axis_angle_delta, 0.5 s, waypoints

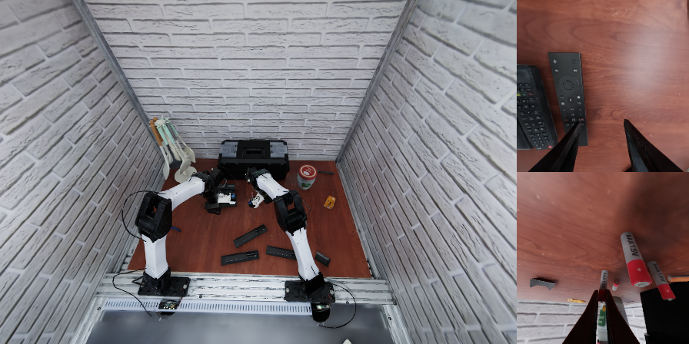R 427 -158 46, 16 -40 -90, 91 42 -2, 10. L 353 128 59, -1 -12 -99, -99 -12 3, 59. Camera -112 -102 932, 63 2 -77, 3 -100 -1

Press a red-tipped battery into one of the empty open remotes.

right position: 0.1 0.0 0.0; rotation: 0.12 -0.99 0.04 0.4; gripper: 0.0
left position: -6.4 -2.3 1.2; rotation: -0.95 -0.28 0.12 14.3; gripper: 6.0
